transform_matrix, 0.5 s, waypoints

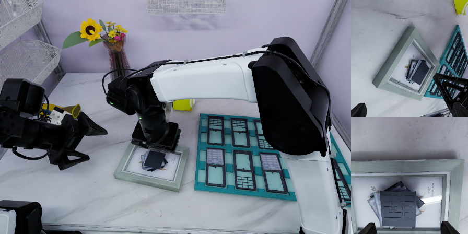R 239 41 84, 23 -2 -97, -22 -98 -3, 62. L 209 206 125, 42 -56 -72, 40 -60 70, 85. Camera -148 -32 558, 73 5 -68, 5 -100 -2
right matrix: 0.949 -0.216 0.228 0.239 -0.218 -0.976 -0.016 0.041 0.226 -0.034 -0.973 0.084; gripper: 0.062
left matrix: 0.817 0.396 0.418 0.209 0.575 -0.600 -0.556 0.206 0.031 0.695 -0.718 0.125; gripper: 0.085

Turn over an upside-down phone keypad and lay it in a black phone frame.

right matrix: 0.978 -0.208 0.018 0.234 -0.207 -0.978 -0.018 0.056 0.021 0.014 -1.000 0.071
left matrix: 0.818 0.394 0.418 0.209 0.574 -0.601 -0.556 0.206 0.032 0.695 -0.718 0.125
